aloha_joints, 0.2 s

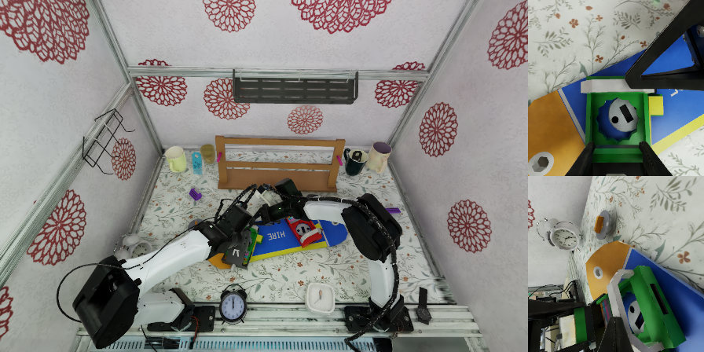R joints 38 119 72 -2 -49 32, 301 94 85, -10 86 -50, 38 -43 -82, 0. L joints -41 72 41 -31 -10 -23, 239 135 96, 48 -18 -86, -29 -96 4, 40. Camera -140 60 876, 64 -1 -77, 0 -100 1
[-0.707, 1.258, 0.713, -0.536, -0.179, -0.400, 0.42, 0.663, 2.076, 1.257, -0.038, -0.848, 0.560, 0.00]

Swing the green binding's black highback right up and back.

[-0.810, 1.052, 0.550, -0.391, -0.336, -0.441, 0.21, 0.663, 2.076, 1.256, -0.038, -0.848, 0.560, 0.00]
